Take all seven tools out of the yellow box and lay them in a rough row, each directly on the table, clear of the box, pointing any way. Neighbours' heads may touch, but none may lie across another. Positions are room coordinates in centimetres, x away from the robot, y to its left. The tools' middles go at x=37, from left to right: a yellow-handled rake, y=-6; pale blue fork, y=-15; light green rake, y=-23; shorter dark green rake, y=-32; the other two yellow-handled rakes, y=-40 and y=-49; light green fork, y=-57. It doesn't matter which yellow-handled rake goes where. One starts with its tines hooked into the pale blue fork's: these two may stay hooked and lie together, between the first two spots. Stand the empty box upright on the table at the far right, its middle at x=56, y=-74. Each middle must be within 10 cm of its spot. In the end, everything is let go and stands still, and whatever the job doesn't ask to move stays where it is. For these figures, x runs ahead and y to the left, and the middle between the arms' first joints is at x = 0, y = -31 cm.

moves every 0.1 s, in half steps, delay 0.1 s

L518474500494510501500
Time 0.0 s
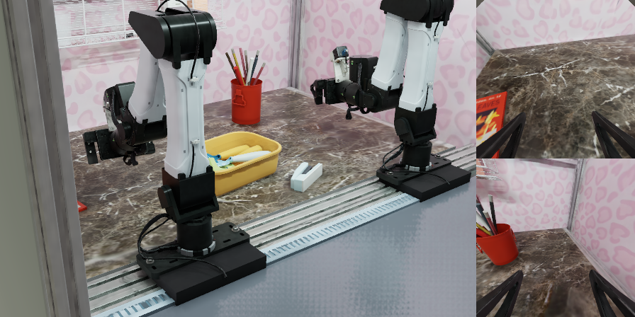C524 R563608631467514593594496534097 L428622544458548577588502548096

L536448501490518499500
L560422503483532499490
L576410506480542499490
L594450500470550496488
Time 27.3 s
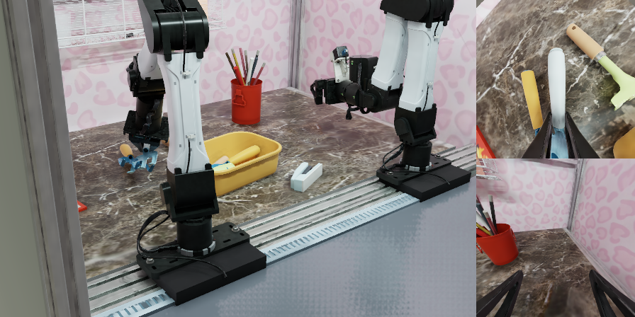C524 R563608631467514593594496534097 L446629557484585550598518500016

L491522498501492506490
L493522499502494507490
L491520498502494507490
L493516496501494506490
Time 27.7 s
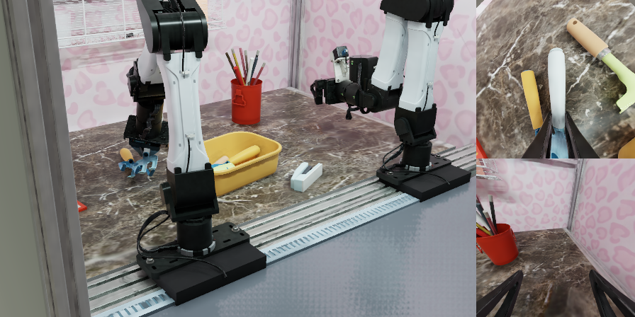C524 R563608631467514593594496534097 L446632557484585550598518500016

L490510497501494506490
L491508495499494504490
L493508496499494504490
L493508496499494504516
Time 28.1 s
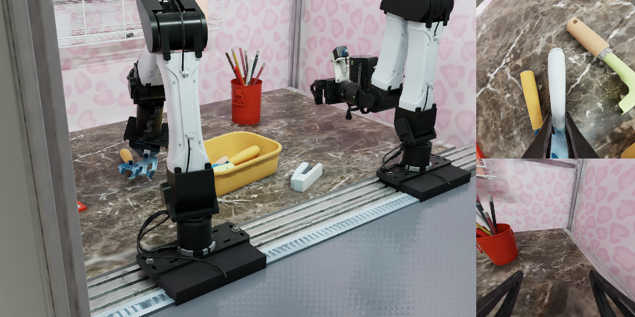C524 R563608631467514593594496534097 L445632558484584551598519501016

L494508495499494504516
L494508495499494504513
L499510492
L502508491
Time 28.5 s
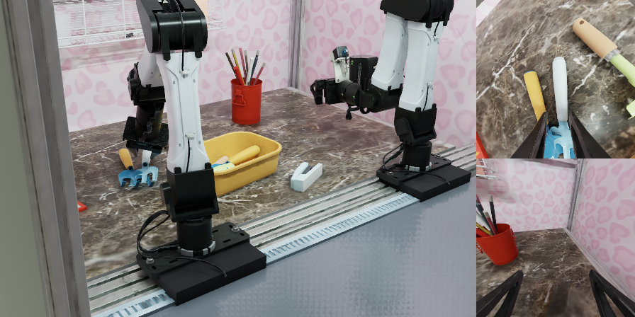C524 R563608631467514593594496534097 L444633558479583551598522504031

L504506495
L505506497
L505506497
L505504497
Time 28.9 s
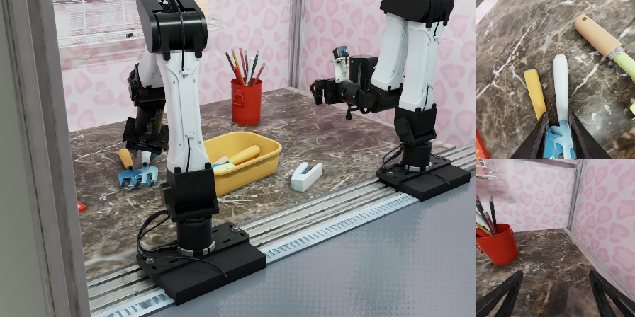C524 R563608631467514593594496534097 L444633557479583551597522504031

L503502497
L503502497
L501502496
hold
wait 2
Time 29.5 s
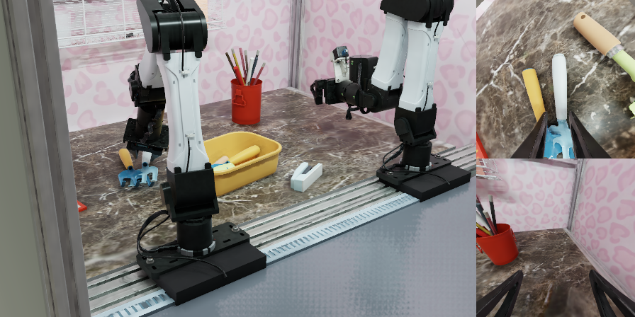C524 R563608631467514593594496534097 L444633557479584550598522504031

hold
hold
R487498487499492494500 L506478487
R473498473497484487500 L510456475
R459496458498476480500 L509430461501498498500
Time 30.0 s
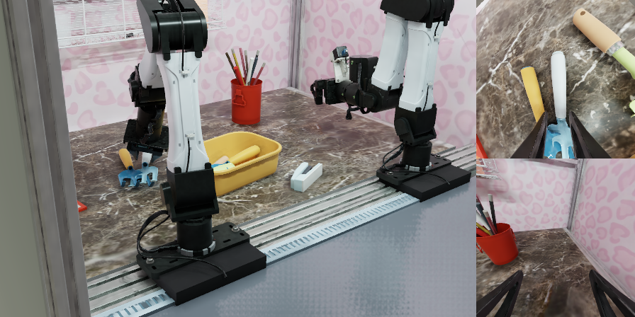C524 R563608631467514593594495534097 L445634556480585549598521504031

R448500447495468475500 L503408456507496498500
R456516450492470472500 L500416459507496498500
R455524444488468467500 L488432449505490491512
R449528439487466463500 L476444441503486487512
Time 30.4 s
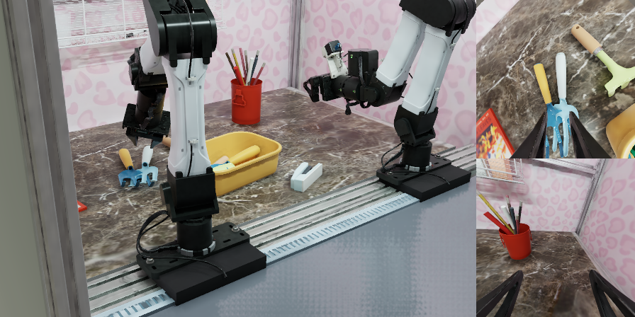C524 R556603624456515588588487546097 L445621550479583551598521506034

R456524450489470470500 L480458452503488487506
R454520449490470468500 L480452458506488487508
R449520445490466465500 L482448462507488485508
R440512432491460464500 L477440462510488485509
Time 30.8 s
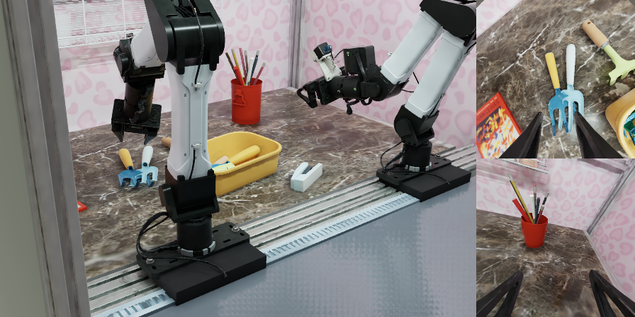C524 R548605615444527578575477562097 L441616541480585549598515514050

R441508427492458462500 L473432467512486489505
R446514424492458460500 L479434478513490490506
R450520422490456458500 L486442483512492492500
R454520420490456458500 L489452488511496493500
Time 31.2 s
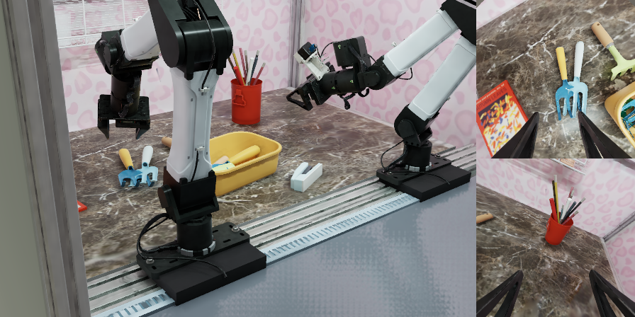C524 R539604606434536566558468575097 L436611535481585549597509522057

R457518420490456458500 L492456494509496495500
R461516416492456460500 L496460499510500498500
R462514414492458460500 L498462506510500501500
R466518412492458460488 L496464507512500502500
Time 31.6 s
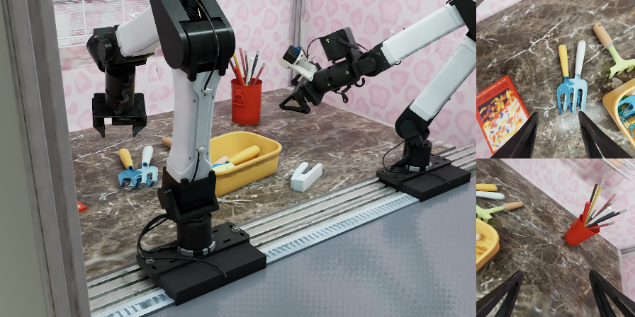C524 R531604594429550550534462586097 L436609533483586548597506524058

R468522411492458460488 L497464510510502503500
R473524410493458458484 L495464509512502505500
R476524410493456458490 L494464511512500505500
R479520410494458461486 L494468511510500503500
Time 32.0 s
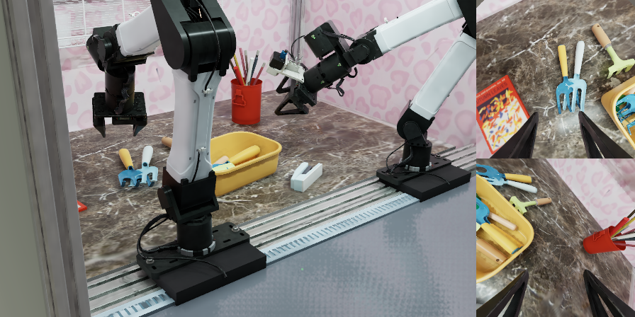C524 R524605581430564533507461592079 L436608533483585549597505524058

R482520409494458461491 L495480509506500502500
R486520405494458461486 L497492503
R487520406492458460491
R493520406492458460487
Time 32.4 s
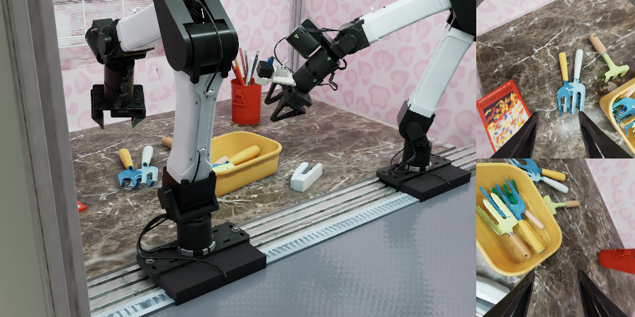C524 R518606565438577515478464591059 L435604534482583553597506524058

R496520405492458460491
R501522408492458462487
R503522412494460464492
R510518441495472472500
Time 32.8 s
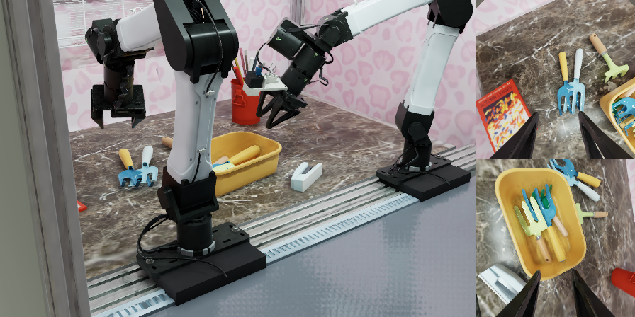C524 R514608552449586502454472584043 L435604534482583552597506524058

R509514445495476475493
R511512449495478475493
R507510451495480478500
R509510455495480481495
